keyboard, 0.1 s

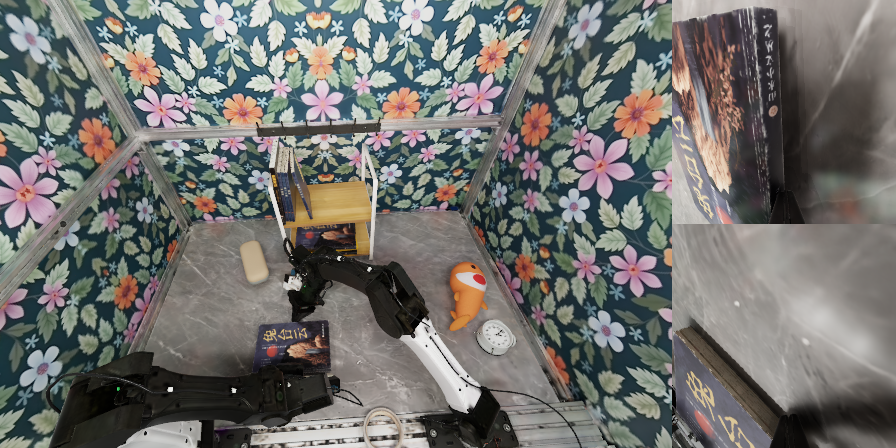R -138 808 394, -46 80 -38, 70 60 40, 0. L -119 792 229, -1 83 55, 3 55 -83, 0. Camera 821, -1 71 70, 100 2 0

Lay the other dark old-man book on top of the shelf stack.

L> a2 r11 w1 i3
